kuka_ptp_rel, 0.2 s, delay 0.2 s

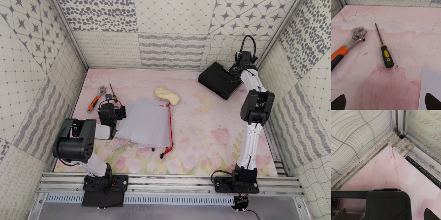R joints -6 141 128 -35 19 34, 624 -429 102, 58 -40 -71, -69 -71 -16, 88. L joints -2 92 24 39 -12 -2, 383 327 61, 86 18 -48, 17 -98 -5, 94. Camera -154 46 889, 54 -1 -84, 1 -100 2

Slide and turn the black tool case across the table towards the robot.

R: PTP_REL {A1 -0.17, A2 2.06, A3 1.71, A4 0.24, A5 -0.15, A6 -0.10}
R: GRIP(88.3)
